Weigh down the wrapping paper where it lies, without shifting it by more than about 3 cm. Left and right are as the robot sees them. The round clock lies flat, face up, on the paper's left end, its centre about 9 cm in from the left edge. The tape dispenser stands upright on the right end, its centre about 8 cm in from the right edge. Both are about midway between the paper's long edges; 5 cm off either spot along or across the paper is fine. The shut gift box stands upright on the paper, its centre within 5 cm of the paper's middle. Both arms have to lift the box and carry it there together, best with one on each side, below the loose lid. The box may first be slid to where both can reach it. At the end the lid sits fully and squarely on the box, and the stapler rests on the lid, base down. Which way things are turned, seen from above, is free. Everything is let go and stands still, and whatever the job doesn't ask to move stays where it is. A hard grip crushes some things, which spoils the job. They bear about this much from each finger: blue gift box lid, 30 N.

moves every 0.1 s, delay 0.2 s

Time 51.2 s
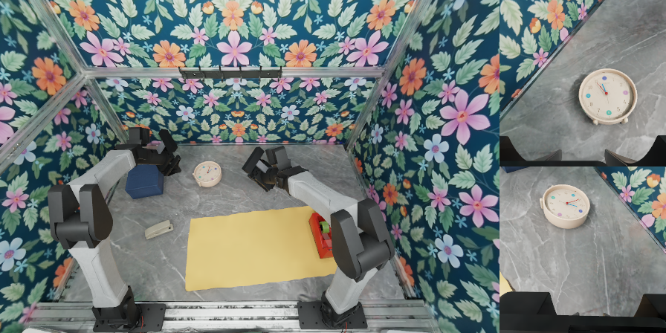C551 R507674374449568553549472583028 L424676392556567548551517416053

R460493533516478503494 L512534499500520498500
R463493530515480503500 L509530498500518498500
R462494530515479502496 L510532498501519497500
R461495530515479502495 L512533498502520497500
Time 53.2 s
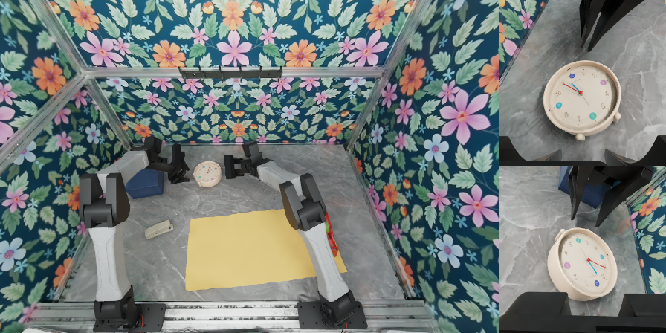C551 R471691399415547523489442581014 L431693393573563525518518403053

R499505506507493505500
R499505506506494504500
R501503506506495504500
R501501506505496503500
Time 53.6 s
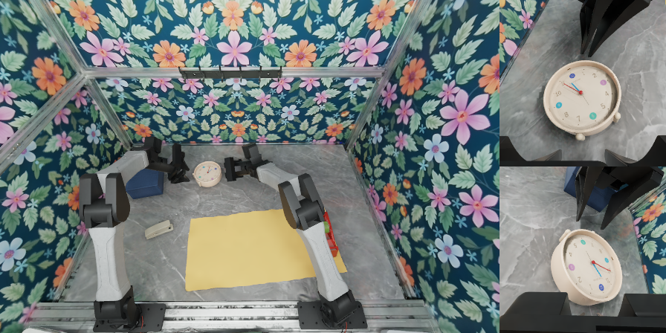C551 R469694398413546520487440579014 L431693393573563525518518403053

R502498507505496503500
R502498507505497503500
R503499506505497503500
R503501505504497503500
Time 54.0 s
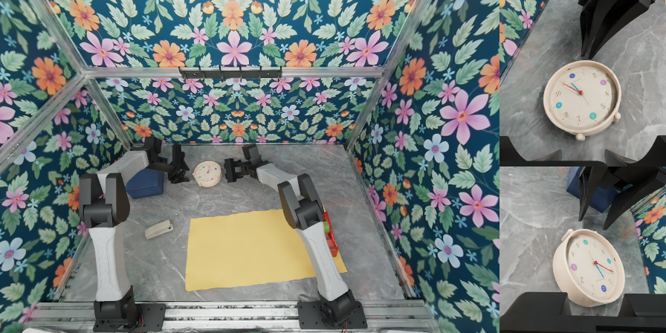C551 R469694399413545519486439578014 L431693393573563525518518403053

R503501505503498503500
R502503503
hold
R498500498
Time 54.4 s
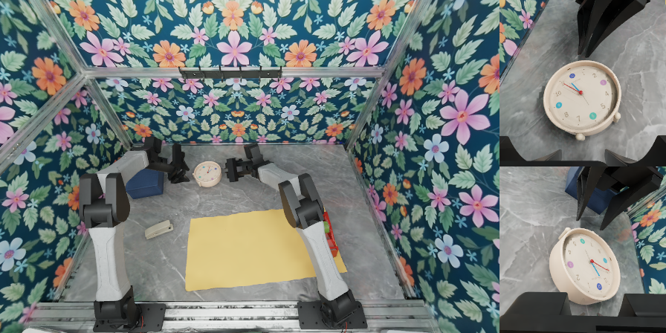C551 R470694401411542519486437576014 L431693393573563525518518403053

R498500498
R499501497
R500502497
R500502497
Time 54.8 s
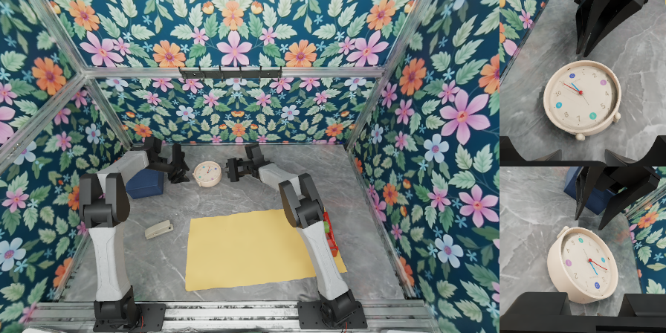C551 R470693401411541519487436575014 L431693393573563525518518403053

R500502497
R500502497
R500501498
hold
hold
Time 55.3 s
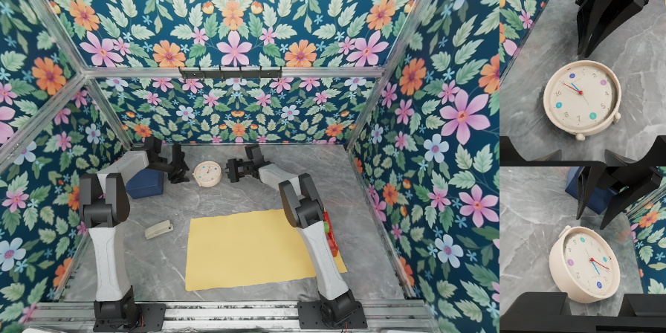C551 R470694400411542519486437576014 L431693393573563525518518403053

hold
R491504499500501499500 L512509504501500501500
R483510498500502498500 L523518507
R485510500 L520518507
R479509498501502499500 L524520504
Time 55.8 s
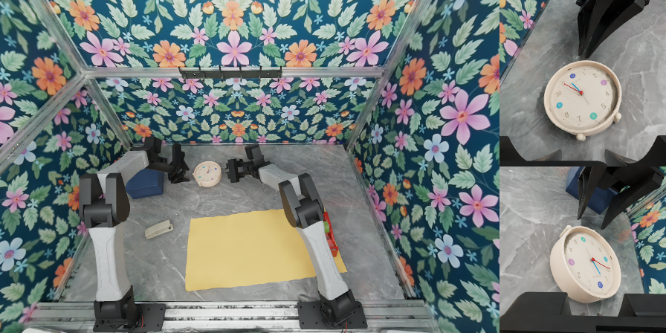C551 R469695400411542519486436576014 L432693395573562527518520404053

R476506498501501500500 L523520501498499502500
R480502500501501501500 L517520499498499502500
R478501496501499502500 L518520497498500500500
R478501493500497502500 L518520495
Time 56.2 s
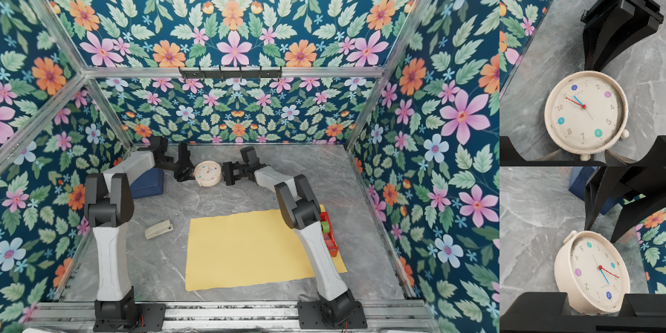C551 R466697400412543521486436576014 L436693396573562528518521404053

R477501491499496502500 L518519495498502499500
R477500490499496502500 L517517494498503500500
R477499489499496502500 L517515494498503500500
R475496487499494503500 L520511494498504499500
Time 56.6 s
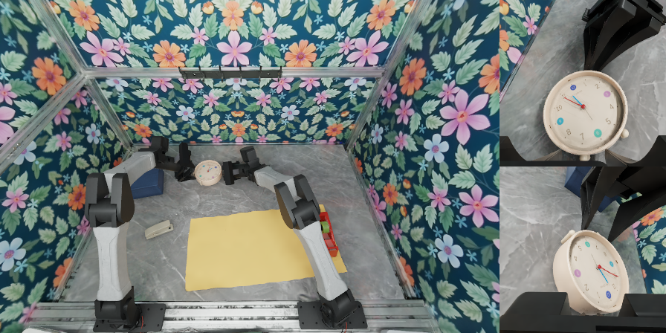C551 R466697400412543522487435575014 L437694397573562529519522404053

R472493486500493503500 L523507494499504498500
R470474483501492504500 L525488494500505497500
R468456481501491505500 L528469495502506496500
R468449480501491505500 L527461494502506496500
R469442480501492505500 L527455494502506496500
R471443468502493505500 L529458484505508494500
R473444456504494506500 L530461473507510493500
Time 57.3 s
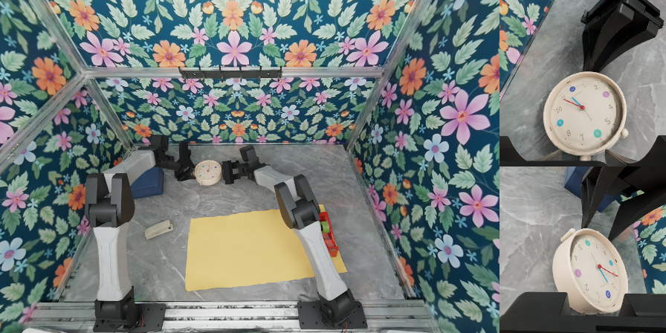C551 R466696400413544521487437577014 L437691396573563527519519404053

R472449458504493507500 L530466474508510493500
R473456456506495508500 L529471471508511492500
R474460455507496509500 L530475468509512491500
R475464453506496508500 L530477467509512491500
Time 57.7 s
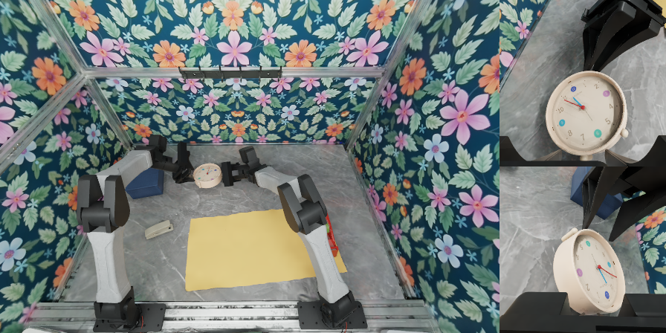C551 R467691392413545522487438578014 L438687388573563524517517403053

R475460454507497508500 L529476466510511491500
R476454457509498510500 L528472468512511491500
R477454460509497510500 L528472472513511491500
R478454460509498510500 L527474471512511491500
